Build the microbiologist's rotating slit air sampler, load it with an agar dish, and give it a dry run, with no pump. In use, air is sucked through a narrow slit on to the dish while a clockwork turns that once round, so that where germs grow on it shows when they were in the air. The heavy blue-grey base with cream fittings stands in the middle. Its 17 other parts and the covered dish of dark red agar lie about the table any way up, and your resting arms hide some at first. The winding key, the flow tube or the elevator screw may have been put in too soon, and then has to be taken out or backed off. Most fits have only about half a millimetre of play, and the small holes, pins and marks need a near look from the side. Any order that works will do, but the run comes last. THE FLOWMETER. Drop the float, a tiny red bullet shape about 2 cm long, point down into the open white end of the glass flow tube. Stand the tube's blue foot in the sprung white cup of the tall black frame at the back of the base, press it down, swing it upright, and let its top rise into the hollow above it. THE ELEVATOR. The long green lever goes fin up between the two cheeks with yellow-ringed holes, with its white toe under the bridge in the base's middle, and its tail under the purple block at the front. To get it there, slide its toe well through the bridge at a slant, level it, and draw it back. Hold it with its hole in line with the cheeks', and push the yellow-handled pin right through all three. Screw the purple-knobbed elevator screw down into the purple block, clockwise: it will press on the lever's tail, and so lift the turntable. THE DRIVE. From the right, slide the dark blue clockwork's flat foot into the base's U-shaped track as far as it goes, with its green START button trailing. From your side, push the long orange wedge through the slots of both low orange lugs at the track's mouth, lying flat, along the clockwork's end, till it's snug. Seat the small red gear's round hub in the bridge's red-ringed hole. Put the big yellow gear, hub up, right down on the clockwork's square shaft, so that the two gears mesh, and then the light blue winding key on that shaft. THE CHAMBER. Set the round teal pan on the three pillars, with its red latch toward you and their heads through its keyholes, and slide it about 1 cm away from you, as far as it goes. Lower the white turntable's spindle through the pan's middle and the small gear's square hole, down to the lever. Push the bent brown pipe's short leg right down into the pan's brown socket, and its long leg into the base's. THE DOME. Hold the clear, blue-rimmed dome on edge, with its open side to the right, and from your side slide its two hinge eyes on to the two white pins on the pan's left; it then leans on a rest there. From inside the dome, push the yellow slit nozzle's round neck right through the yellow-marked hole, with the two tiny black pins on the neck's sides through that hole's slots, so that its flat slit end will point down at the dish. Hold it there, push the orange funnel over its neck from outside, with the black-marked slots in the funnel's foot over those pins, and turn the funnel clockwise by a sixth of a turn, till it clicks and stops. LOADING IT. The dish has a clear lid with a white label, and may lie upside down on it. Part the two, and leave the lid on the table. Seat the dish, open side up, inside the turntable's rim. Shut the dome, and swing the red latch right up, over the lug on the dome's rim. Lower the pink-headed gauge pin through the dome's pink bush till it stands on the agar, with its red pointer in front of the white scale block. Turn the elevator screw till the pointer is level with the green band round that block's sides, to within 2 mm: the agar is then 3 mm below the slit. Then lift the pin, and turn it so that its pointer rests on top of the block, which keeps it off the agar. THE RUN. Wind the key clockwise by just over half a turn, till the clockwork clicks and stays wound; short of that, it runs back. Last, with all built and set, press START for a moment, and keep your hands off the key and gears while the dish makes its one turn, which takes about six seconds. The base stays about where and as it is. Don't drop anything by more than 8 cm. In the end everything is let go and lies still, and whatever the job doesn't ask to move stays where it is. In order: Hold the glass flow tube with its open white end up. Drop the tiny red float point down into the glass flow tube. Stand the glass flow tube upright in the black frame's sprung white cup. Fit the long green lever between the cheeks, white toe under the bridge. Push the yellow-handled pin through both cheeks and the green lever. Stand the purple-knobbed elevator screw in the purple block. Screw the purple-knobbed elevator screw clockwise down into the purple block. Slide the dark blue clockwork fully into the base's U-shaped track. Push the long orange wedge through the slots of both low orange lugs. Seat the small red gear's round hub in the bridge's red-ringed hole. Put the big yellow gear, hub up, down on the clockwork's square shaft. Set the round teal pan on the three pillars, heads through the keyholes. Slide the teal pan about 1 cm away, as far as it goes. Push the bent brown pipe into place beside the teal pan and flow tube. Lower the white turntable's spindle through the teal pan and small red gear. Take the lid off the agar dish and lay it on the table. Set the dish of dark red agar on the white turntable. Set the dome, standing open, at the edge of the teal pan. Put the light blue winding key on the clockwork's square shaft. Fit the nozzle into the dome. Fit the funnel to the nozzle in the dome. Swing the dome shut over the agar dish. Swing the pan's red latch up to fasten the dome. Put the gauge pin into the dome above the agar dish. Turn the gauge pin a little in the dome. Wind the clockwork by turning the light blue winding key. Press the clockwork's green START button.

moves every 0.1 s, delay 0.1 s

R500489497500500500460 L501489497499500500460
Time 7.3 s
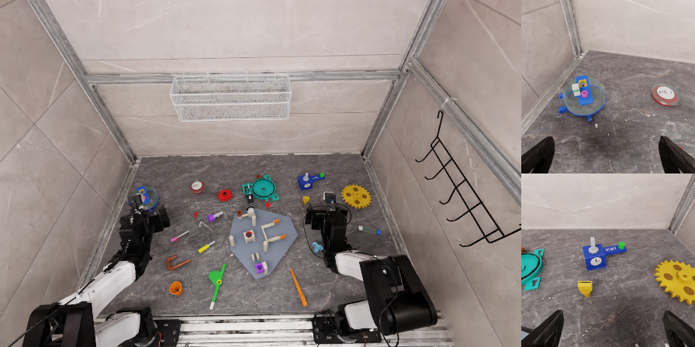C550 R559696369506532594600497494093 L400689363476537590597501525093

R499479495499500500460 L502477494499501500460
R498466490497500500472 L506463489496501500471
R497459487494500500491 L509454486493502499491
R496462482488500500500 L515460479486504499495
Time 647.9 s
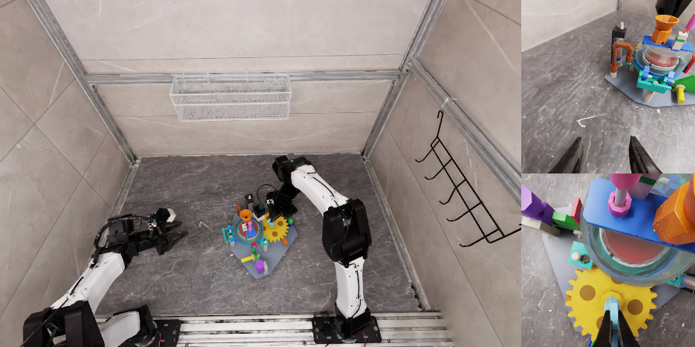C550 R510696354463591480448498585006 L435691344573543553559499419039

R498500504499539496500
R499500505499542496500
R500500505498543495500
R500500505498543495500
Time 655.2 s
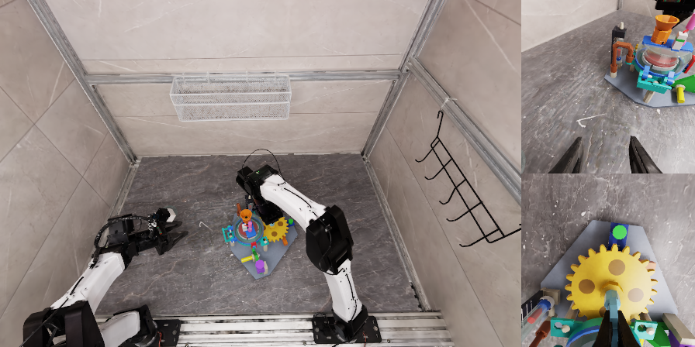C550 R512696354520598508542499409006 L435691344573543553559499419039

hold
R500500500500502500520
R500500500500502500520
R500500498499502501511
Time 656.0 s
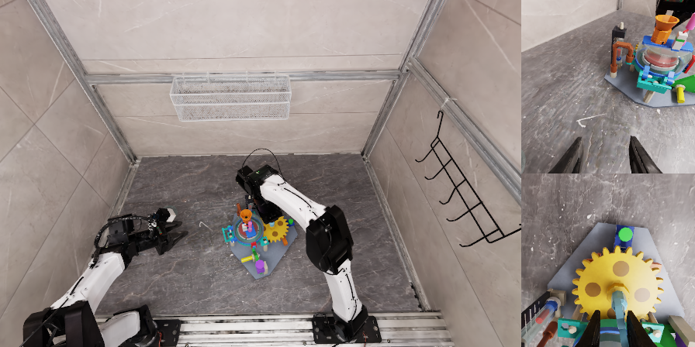C550 R511696356520597511541502409025 L435691344573543553559499419039

R500501495
R500500495
R500500496
R500500498
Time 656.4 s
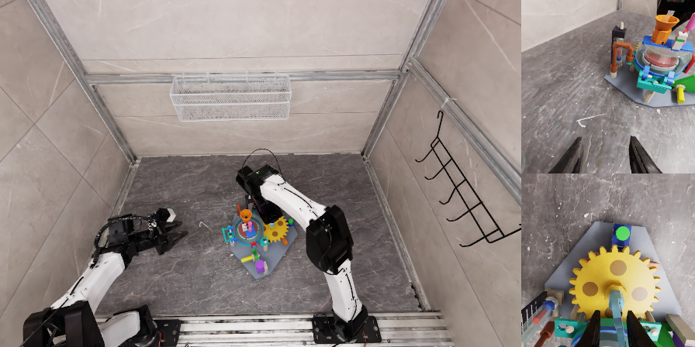C550 R511696355520597509541500409025 L435691344573543553559499419039

hold
hold
hold
hold
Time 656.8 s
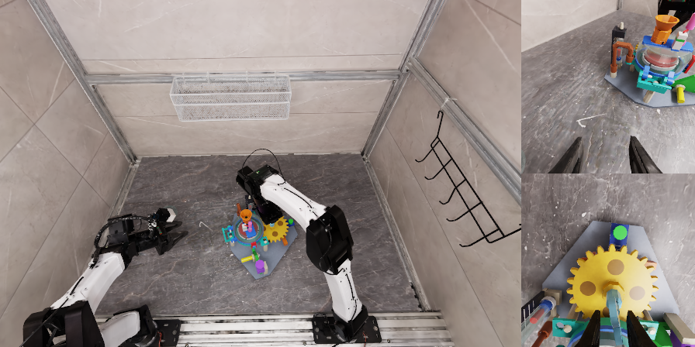C550 R512696355520598508541499409025 L435691344573543553559499419039

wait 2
R500498500
R500495500
R500493500
R501492499
R501492499
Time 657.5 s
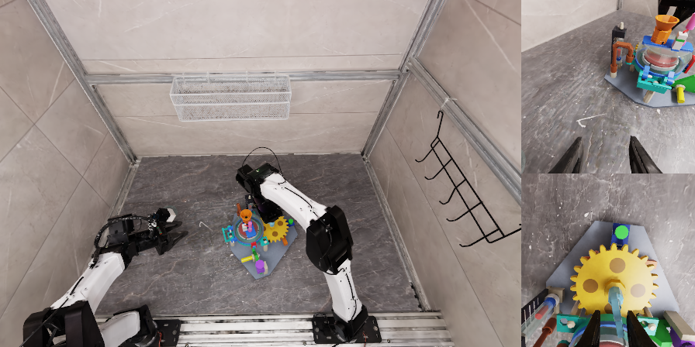C550 R511694355520598509541500409025 L435691344573543553559499419039

R501492498
R502490498
R502488497
R504479503498489507500
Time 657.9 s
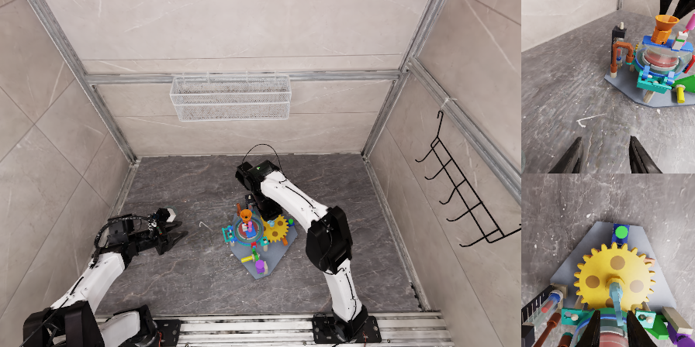C550 R511691355519598509541500409025 L435691344573543553559499419039

R505471509497478514500
R528478526503482518500
R548483541510489520500
R547512528509495515500
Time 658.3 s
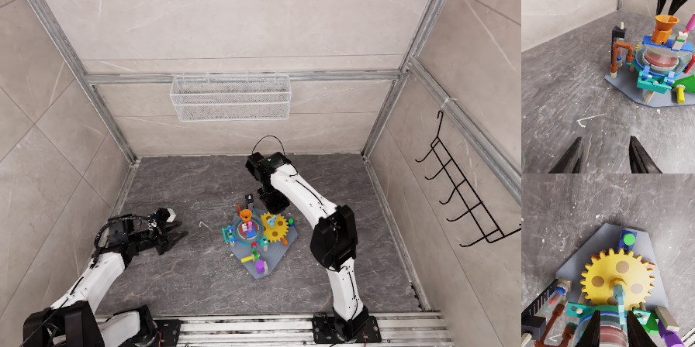C550 R517688360509599507549502413025 L435691344573543553559499419039

R531538514506496509500
R509550499501494505474
R497548496500494503474
R496529501502496503492
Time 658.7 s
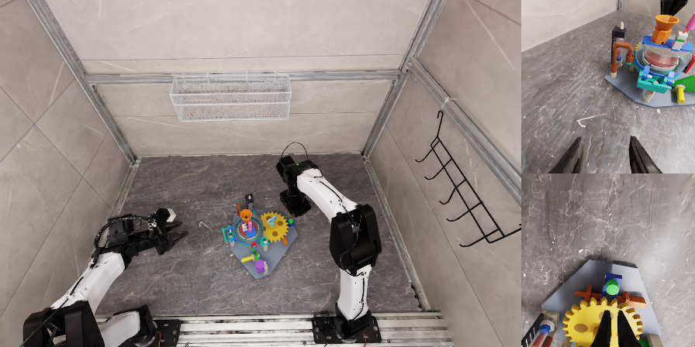C550 R531700360503600503548501412004 L435691344573543553559499419039

R497520501503497502500
R497511502503498502500
R498507502502498502500
R498502503502498502500
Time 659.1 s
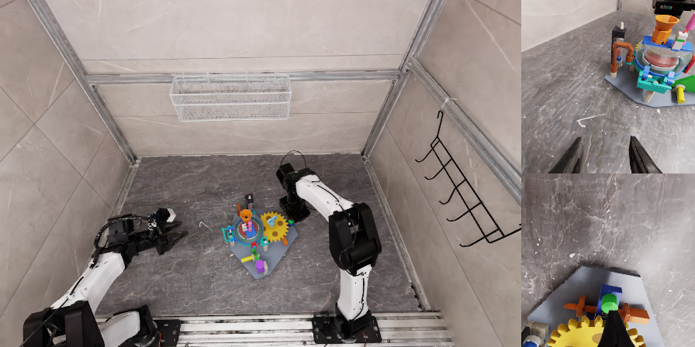C550 R531706360502600503549502413000 L435691344573543553559499419039

R498502502502498501500
R498502501502498501500
R498502501502498501500
hold
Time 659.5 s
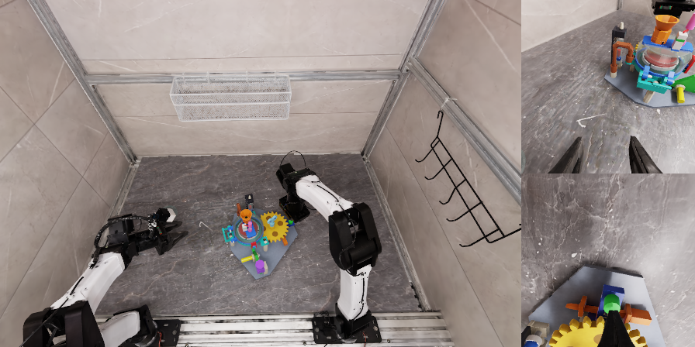C550 R531707360501600504550503413000 L435691344573543553559499419039

hold
R499498501
R499497501
R500497500
